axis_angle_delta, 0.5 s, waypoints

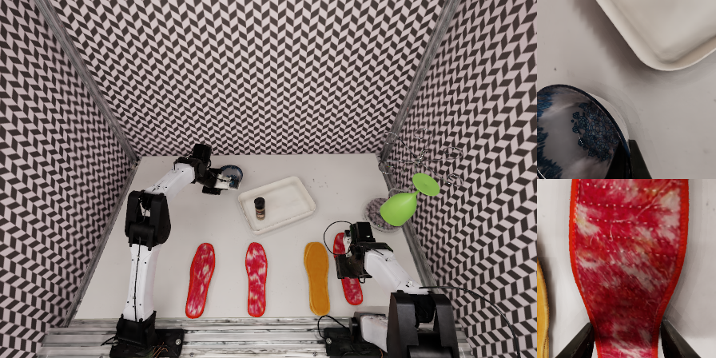R 201 -311 14, 18 0 -98, 2 -100 0, 58. L 533 130 45, 28 -42 -86, -89 23 -40, 5. Camera -117 -56 896, 63 1 -78, -1 -100 -2

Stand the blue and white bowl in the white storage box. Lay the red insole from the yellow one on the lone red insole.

right position: -0.5 0.4 1.6; rotation: -0.02 0.99 -0.13 1.0; gripper: 4.0
left position: -0.2 -0.2 5.3; rotation: 0.47 0.88 0.07 0.5; gripper: 0.0
